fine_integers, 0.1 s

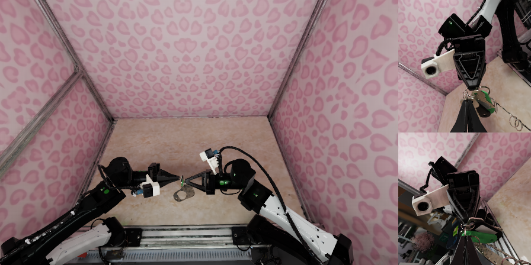R 125 -26 320, 3 100 -3, 59 -4 -80, 1. L 136 22 322, 2 -100 -3, -72 1 -70, 2. Camera -118 -65 885, 64 0 -77, -1 -100 -1
12504,-2560,32014,-15480,-4876,-5121,149,13631,2152,32244,7780,-17820,17404,189

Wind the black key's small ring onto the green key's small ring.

11627,-2568,32385,-15072,-4949,-4749,0,12678,2156,32819,7155,-17500,17508,0
